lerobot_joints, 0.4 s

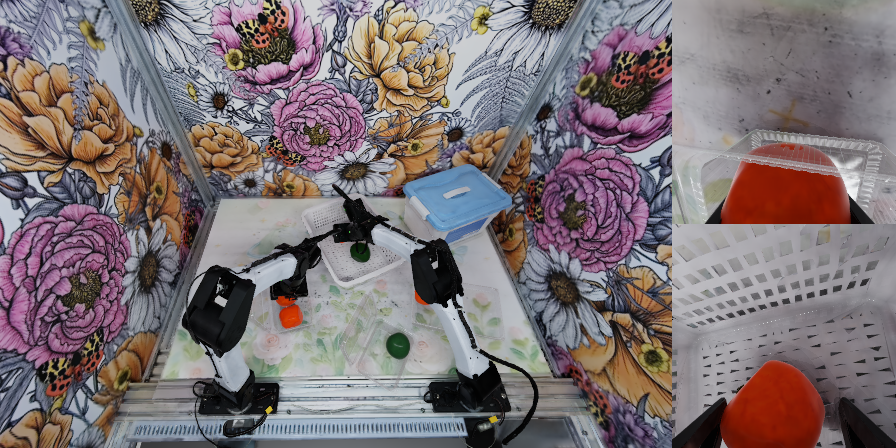R joints 31 141 115 -26 -1 20, 530 17 39, 53 32 -79, 26 -94 -21, 78. L joints -27 101 64 -54 -16 -39, 283 210 40, 11 27 -96, 22 -95 -24, 63. Camera -133 58 886, 64 -1 -77, -1 -100 1
{"right_j1.pos": 31.1, "right_j2.pos": 141.4, "right_j3.pos": 114.5, "right_j4.pos": -25.6, "right_j5.pos": -0.7, "right_j6.pos": 19.8, "right_grip.pos": 84, "left_j1.pos": -27.4, "left_j2.pos": 101.3, "left_j3.pos": 63.7, "left_j4.pos": -54.4, "left_j5.pos": -16.1, "left_j6.pos": -39.4, "left_grip.pos": 67}

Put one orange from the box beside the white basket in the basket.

{"right_j1.pos": 31.2, "right_j2.pos": 140.0, "right_j3.pos": 127.7, "right_j4.pos": -39.6, "right_j5.pos": -0.4, "right_j6.pos": 19.3, "right_grip.pos": 85, "left_j1.pos": -27.0, "left_j2.pos": 103.8, "left_j3.pos": 63.9, "left_j4.pos": -54.0, "left_j5.pos": -16.3, "left_j6.pos": -38.9, "left_grip.pos": 34}
